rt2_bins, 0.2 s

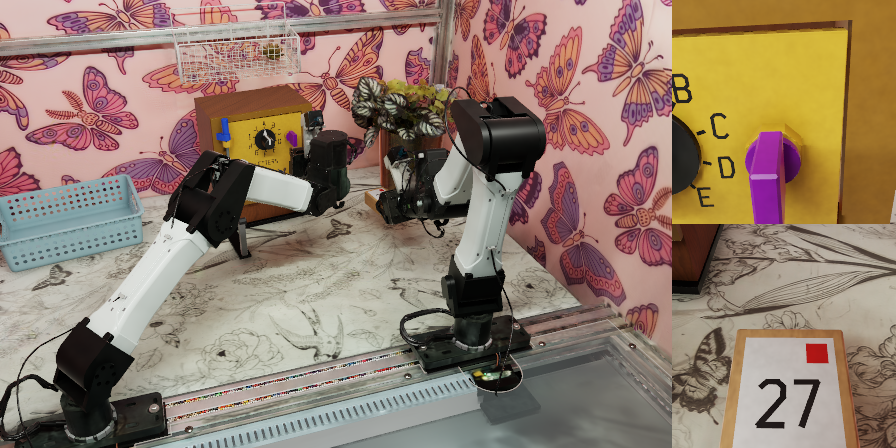R 366 -301 96, 88 15 -45, 17 -99 1, 47. L 484 -137 189, 99 13 -1, 13 -99 -5, 28. Camera -685 148 715, 82 -26 -51, -30 -95 0

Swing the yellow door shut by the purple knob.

0 128 128 128 128 128 128 244 117 129 127 115 127 128 123
